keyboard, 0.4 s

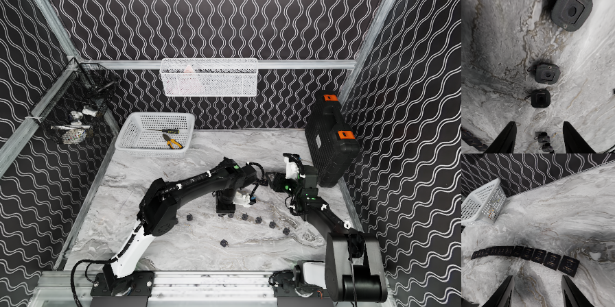R 167 738 484, -47 44 76, 84 50 23, 50. L -34 815 381, -18 98 -2, 8 0 -100, 49. Camera 879, 0 78 63, 100 0 0

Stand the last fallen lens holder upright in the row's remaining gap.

R> f2 s1 L> d3 f21 w2 i1 q6
